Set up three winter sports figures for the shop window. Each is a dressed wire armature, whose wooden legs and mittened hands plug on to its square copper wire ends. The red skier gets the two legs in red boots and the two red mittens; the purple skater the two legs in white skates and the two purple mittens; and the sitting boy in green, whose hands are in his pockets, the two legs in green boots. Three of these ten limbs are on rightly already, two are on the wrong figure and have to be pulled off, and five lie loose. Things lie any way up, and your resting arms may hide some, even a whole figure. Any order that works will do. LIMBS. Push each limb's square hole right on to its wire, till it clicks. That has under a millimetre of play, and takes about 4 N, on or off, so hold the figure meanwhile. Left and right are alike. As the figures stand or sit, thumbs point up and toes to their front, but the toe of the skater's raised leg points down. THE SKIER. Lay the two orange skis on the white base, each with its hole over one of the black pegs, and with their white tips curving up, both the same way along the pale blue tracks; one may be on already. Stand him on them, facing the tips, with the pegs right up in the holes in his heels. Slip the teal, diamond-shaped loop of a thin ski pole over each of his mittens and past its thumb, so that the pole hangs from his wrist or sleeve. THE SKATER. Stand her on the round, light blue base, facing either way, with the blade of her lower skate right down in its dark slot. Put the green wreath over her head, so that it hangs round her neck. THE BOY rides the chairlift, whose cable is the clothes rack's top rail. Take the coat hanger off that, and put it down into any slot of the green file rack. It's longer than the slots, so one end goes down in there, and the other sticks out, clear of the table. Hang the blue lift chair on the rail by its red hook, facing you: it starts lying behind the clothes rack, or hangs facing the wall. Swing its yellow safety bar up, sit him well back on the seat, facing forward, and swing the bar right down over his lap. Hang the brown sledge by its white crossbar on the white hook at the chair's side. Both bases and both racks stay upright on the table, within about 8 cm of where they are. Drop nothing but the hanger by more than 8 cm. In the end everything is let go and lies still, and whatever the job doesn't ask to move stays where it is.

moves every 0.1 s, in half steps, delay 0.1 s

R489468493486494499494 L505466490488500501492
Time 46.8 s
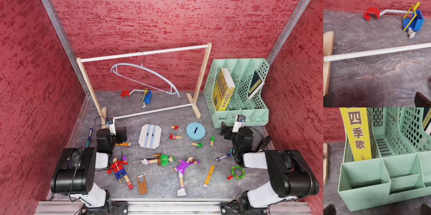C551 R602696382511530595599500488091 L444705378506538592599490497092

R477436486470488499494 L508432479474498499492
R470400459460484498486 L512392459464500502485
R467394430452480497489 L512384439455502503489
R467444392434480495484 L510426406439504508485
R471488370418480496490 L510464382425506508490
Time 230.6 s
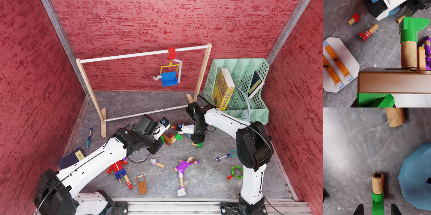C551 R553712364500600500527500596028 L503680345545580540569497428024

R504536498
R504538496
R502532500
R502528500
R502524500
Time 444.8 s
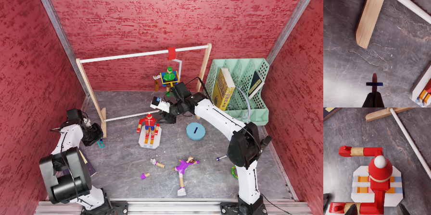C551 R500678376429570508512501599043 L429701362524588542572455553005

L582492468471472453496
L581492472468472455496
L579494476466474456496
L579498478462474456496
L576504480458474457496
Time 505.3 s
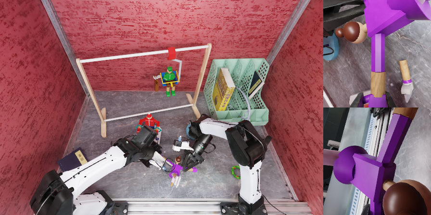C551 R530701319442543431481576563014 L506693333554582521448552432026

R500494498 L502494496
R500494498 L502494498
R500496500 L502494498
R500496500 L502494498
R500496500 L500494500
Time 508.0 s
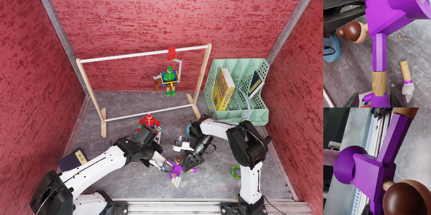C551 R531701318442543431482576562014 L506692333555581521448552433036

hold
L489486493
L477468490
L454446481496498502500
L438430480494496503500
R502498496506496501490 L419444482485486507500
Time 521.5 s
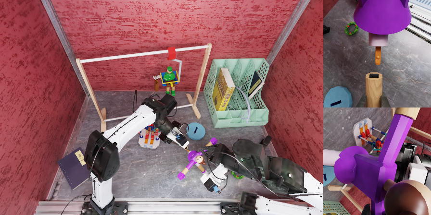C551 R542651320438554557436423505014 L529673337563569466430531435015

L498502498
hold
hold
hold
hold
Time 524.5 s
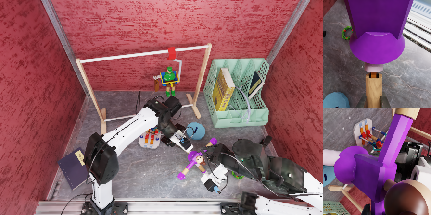C551 R543651320438555557436423505014 L531671331561571465429529436015

R496504516502504498490 L518480466489506489490
R498506518504506498490 L520478464487508489490
R498504516504506498490 L518478464487508489490
R498504516504504498490 L518478464489508489490
R499502512 L515484471491506491490
R499502510502502500490 L512490477493506491490
R499502508 L510494483495504493490
R500500504 L507496487494504495490
R500500504 L507496487494504495490
R502500502502500500490 L505500490496502496490
R502500500 L505504494498502498490
R502498498 L502506500
L502508500
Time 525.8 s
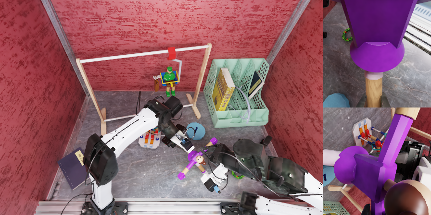C551 R543651320438554557437423505014 L532670330561571465429529436015

L502506498
L502506498
L502508498
L502506498
L502506498
L502506498
L502506496
L502506496
L502506496
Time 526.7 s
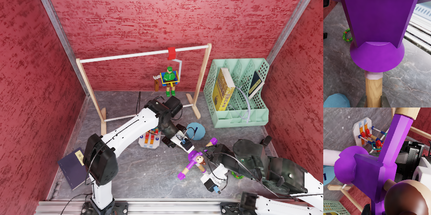C551 R543651320438554557436423505014 L532670330561571465429530436015

L500504498
L500504498
L500504498
L500504498
L500504498
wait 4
L500502500498500502514
L500502500500500502511
L500502500500498502509
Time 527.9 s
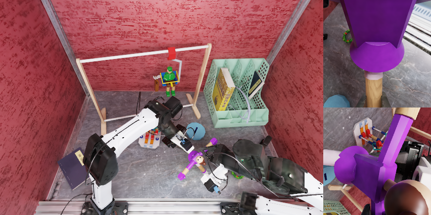C551 R543651320438554557436423505014 L532671330562570464429530436021

L500502504
R502504498 L498502504
R502504498 L498502504
R502506498 L498502504
R502506500 L498502504
R500506500 L498502504
R500506500 L498502502
R500506498
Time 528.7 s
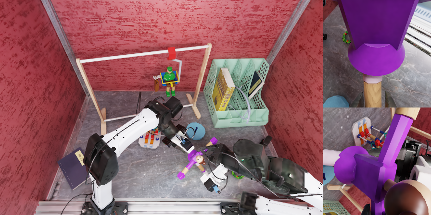C551 R542650320438554557437423504014 L532671330562570464429529436026

R502504498
R502504498
R500506500
R500506500
R500506498
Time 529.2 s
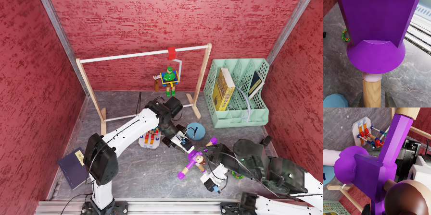C551 R542651320438554557437423504014 L532671330561571464429528435026

R502504498
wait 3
L485480509
L472464515
L455448528504500496500
L444438540508500497500
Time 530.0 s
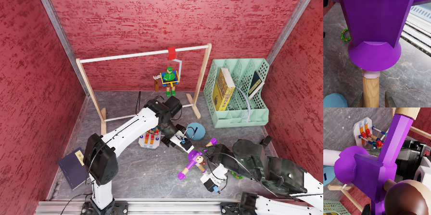C551 R543651320439554557436423505014 L530669331561571465429528435026

L444450536506500499500
R503490510496506502490 L445468543516498504500
R508480523492512503490 L443490550521494512500
R509472527491514505490 L448502553523494514500
R521446532495520514490 L460502560528492517500
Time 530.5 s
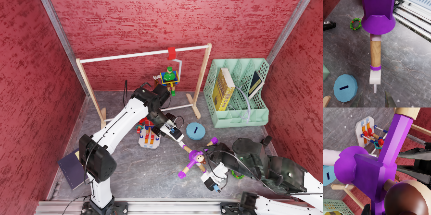C551 R544651322441556558436424509014 L520661340562574473432533435026

R531430533496524518490 L472506561530492519500
R540422536496528522490 L478510562530490521500
R547412533500530524490 L487518569530488523500
R547418529500528522490 L496526574530486525500
R550424525500528520490 L506530581527484527500
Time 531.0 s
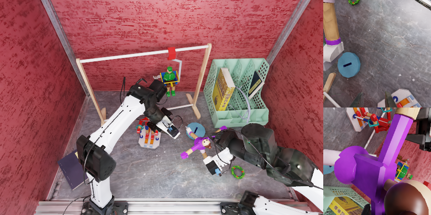C551 R550640331448553567446419522014 L515662348553584489431535436026

R554422522502528520490 L516536582527484527500
R556422518502528522490 L526538583529482527500
R557422516502528522490 L528538581530482525500
R557422512504528522490 L536538582534480524500
R555422510504528522490 L544538585536480522500
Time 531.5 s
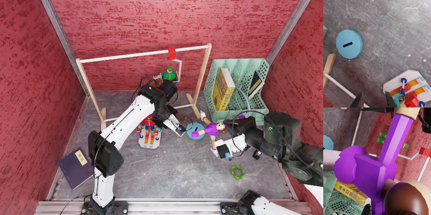C551 R562626336458546578461413530014 L518669359538592505430532436026

R554428506504526522490 L546538581534480520500
R552434507502528522490 L556540580536480518500
R552438507502528522490 L560540579539478516500
R550438507502528522490 L565540575539478516500
R547440509500528522490 L571540570539478512500
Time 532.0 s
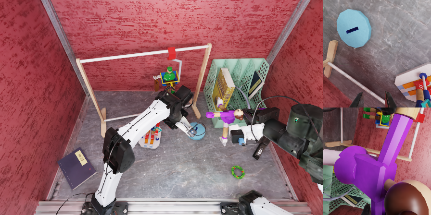C551 R574613339470539587479408534014 L528678368523594524430534437026

R543446510500526522490 L574540566541478510500
R541452514498526522490 L574542562541478508500
R527468509498518518490 L553526552534482503500
R520476516494516517490 L556524546534482501500
R522482524490516519490 L560526540538482502500
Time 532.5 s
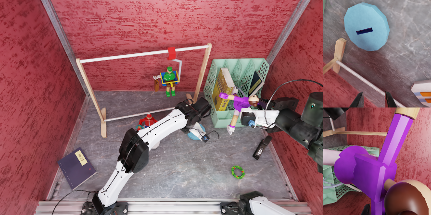C551 R583605342482538591495408538014 L541688373513590542431539439026

R527478533490520521490 L574538540542482502500
R519482526492516517490 L563536535534486501500
R511500533488512519490 L566536525534484498500
R508514543482512518490 L564528523539482496500
R511512551482516522490 L574528524545480493500
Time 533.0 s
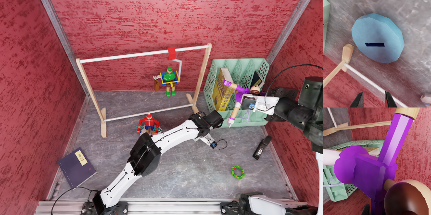C551 R587605351489546588508412547014 L552696373507582557432546443026

R504524561478514522490 L570532519547480493500
R499540564474512521490 L567532511545480493500
R496548562472510519490 L561524510545480491500
R492552557472508519490 L540506520537482490500
R488554553472508517490 L522494524527484489500
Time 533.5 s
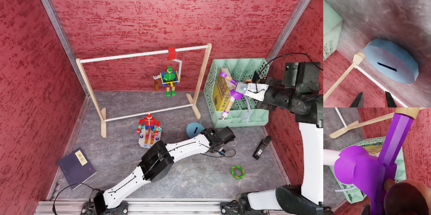C551 R588614365491561579521424561014 L564705371503568573435557450026

R487556549472506517490 L509486527519488490500
R489538533480506514490 L505484529515490491500
R485542531481504512490 L503490526513492493500
R481546530479502512490 L504492524511492493500
R476556538474502513490 L502498520509494495500
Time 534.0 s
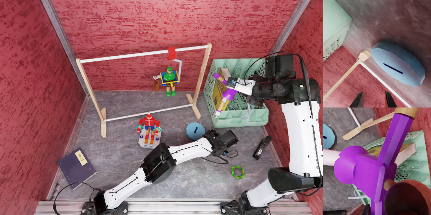C551 R587626375490573567528437573014 L566704371503563578438562452026

R479550532479502512490 L498504516504496498500
R473558525477500512490 L497506508
R468558519475500511490 L500504502
R462568522471498511490
R468560521475498509490
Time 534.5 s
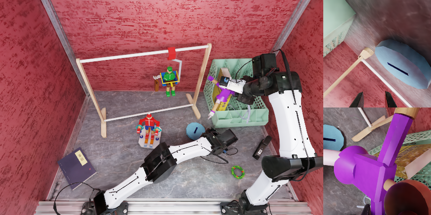C551 R584638382488582556532450580014 L566704374502560580440564453026

R466564517475498509490
R465562508475498509490
R459572510471496509490
R463566506473496509490
R463572504469498507490
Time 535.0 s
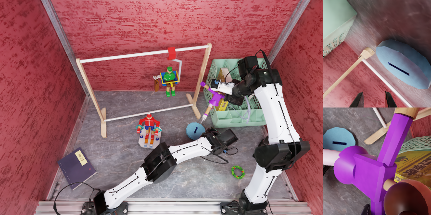C551 R579651387485589542533464587014 L566704374502560580440565453026

R462570498471498507490
R456576495469498507490
R462562494473496507490
R463572488469498507490
R465572484469498507490
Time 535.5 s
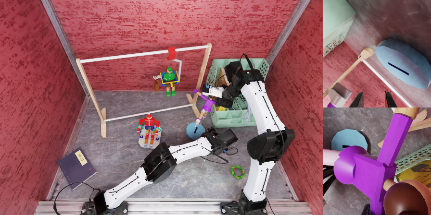C551 R574665390484594529533478592014 L566704374501560580440564453026

R464572482469496505490
R464568480471496505490
R472552479475496505490
R478544480479498506490
R482536480483498504490
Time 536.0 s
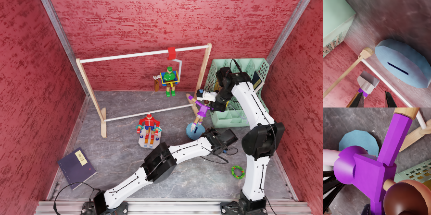C551 R570676390483597517533489594014 L566704374501560580440564453026

R484536480485498505490
R484534484485498505490
R483528486487498505490
R481526488489498505490
R482530484489498505490
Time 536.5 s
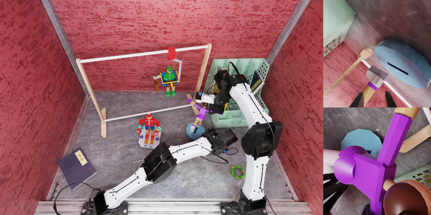C551 R569680389483598514533492594014 L566704374501560580440564452026

R482532482487496505490
R484520484489496505490
R485508486491498505490
R485508486491498505490
R486508484491498505490
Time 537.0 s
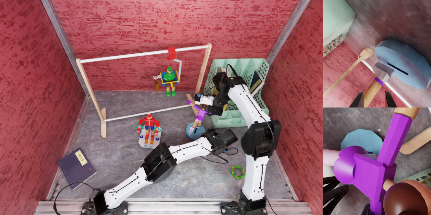C551 R569683389483598513533494594014 L566704374501560580440564452026

R486508484492496503490
R488508483490496503490
R490508483490498503490
R493506487492498503490
R497502492
